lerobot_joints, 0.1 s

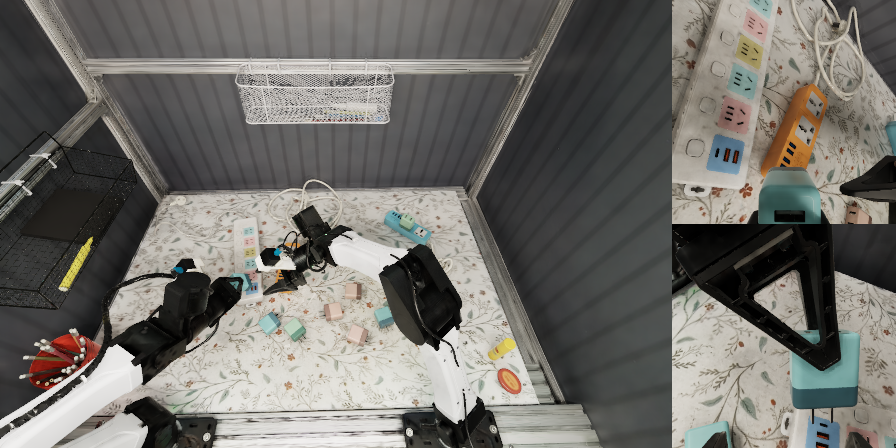R joints 37 123 92 -23 -61 -62, 304 111 141, -32 87 -39, 90 41 17, 59. L joints -29 57 30 -8 -11 -60, 291 180 147, 79 -23 -57, 27 -71 65, 26. Camera -52 -61 793, 63 -1 -77, -2 -100 0
{"right_j1.pos": 36.8, "right_j2.pos": 123.3, "right_j3.pos": 91.6, "right_j4.pos": -22.7, "right_j5.pos": -61.2, "right_j6.pos": -62.5, "right_grip.pos": 62, "left_j1.pos": -29.0, "left_j2.pos": 56.5, "left_j3.pos": 29.6, "left_j4.pos": -8.0, "left_j5.pos": -10.8, "left_j6.pos": -60.0, "left_grip.pos": 27}

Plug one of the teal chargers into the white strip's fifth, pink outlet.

{"right_j1.pos": 30.0, "right_j2.pos": 112.5, "right_j3.pos": 81.4, "right_j4.pos": -33.2, "right_j5.pos": -53.6, "right_j6.pos": -67.5, "right_grip.pos": 71, "left_j1.pos": -27.0, "left_j2.pos": 72.2, "left_j3.pos": 45.4, "left_j4.pos": -19.0, "left_j5.pos": -10.6, "left_j6.pos": -48.7, "left_grip.pos": 10}
